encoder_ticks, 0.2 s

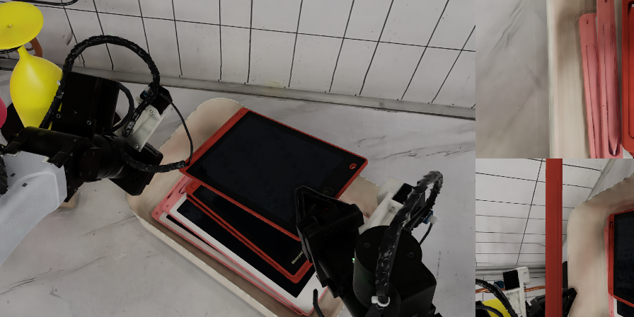R joints 32 100 61 21 3 81, 448 -28 193, 83 47 -31, -19 -30 -94, 5. L joints -7 126 101 -32 12 18, 541 205 76, 49 -28 -82, -49 -87 1, 3. Camera 160 24 766, 50 6 -86, 13 -99 1
2415,3184,2747,2284,2080,2974,5,1969,3483,3194,1681,2185,2251,3

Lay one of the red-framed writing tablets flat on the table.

2407,3069,2647,2296,2132,3006,0,1969,3483,3194,1681,2185,2251,0
